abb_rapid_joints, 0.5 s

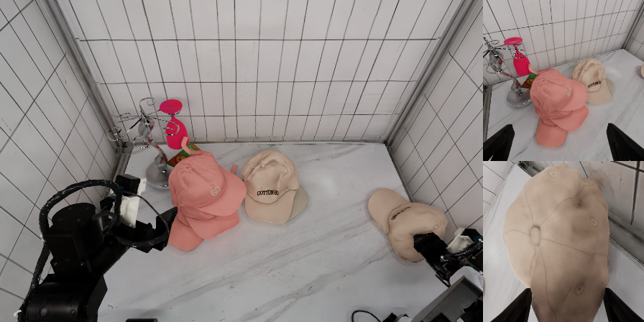R joints -55 74 31 -10 -31 7, 243 -493 82, 72 -10 -69, -57 -66 -49, 72. L joints 0 41 71 -53 20 8, 215 246 384, 86 -35 -38, -38 -93 0, 91. Camera -96 61 903, 64 0 -77, -1 -100 0
T_ROB_R: MoveAbsJ [-54.6,73.7,31.0,-10.4,-31.5,7.3], vmax, fine, tool0;
T_ROB_R: g_MoveTo 72.2;
T_ROB_L: MoveAbsJ [-0.1,40.7,70.9,-53.5,19.9,8.0], vmax, fine, tool0;
T_ROB_L: g_MoveTo 91.3;

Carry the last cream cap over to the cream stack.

T_ROB_R: MoveAbsJ [-54.9,70.0,38.6,-20.9,-32.9,6.9], vmax, fine, tool0;
T_ROB_R: g_MoveTo 62.4;
T_ROB_L: g_MoveTo 91.1;
